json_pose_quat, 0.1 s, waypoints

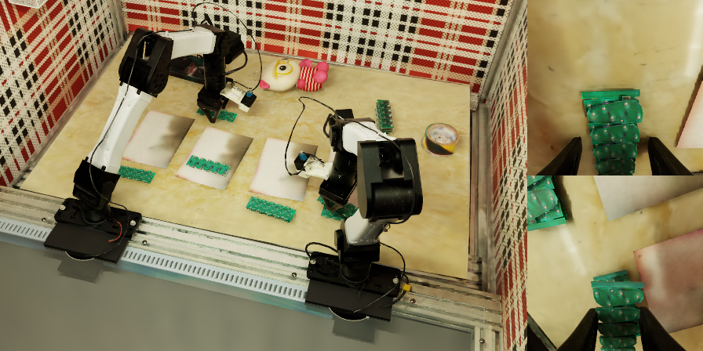R 168 -232 51, 8 9 -99, 96 -28 5, 36. L 443 154 14, -1 1 -100, -99 11 1, 59. Camera -705 -290 1068, 66 18 -73, 26 -97 0
{"right": {"position": [0.168, -0.232, 0.051], "rotation": [0.013, -0.798, -0.600, -0.058], "gripper": 0.036}, "left": {"position": [0.443, 0.154, 0.014], "rotation": [0.002, 0.667, -0.745, -0.007], "gripper": 0.059}}

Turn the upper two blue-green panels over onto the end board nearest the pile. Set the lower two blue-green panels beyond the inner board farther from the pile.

{"right": {"position": [0.185, -0.211, 0.084], "rotation": [0.056, -0.865, -0.476, -0.148], "gripper": 0.026}, "left": {"position": [0.443, 0.154, 0.044], "rotation": [0.007, 0.702, -0.712, 0.024]}}
